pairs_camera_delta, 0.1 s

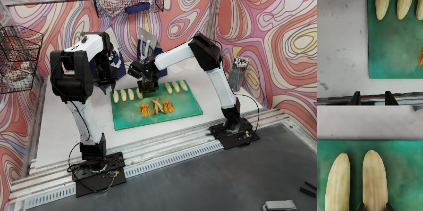R -61 -78 1083, -9 31 95, 97 -19 15, 24. L -225 -65 893, 1 74 67, 97 -18 18, 30. Camera 709, -1 -74 -67

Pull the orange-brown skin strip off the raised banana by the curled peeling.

R: position x=-1 y=+6 z=+4 rotation rx=-1.9 ry=-0.5 rz=+1.3 grip=-1 | L: grip=+1
